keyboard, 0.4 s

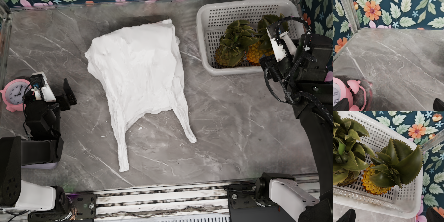R 309 662 394, 5 59 80, 85 -44 28, 81. L -376 795 351, -24 29 93, 97 5 23, 95. Camera 894, -1 95 31, 100 1 0

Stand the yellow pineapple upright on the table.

R> d1 f16 w25 x1
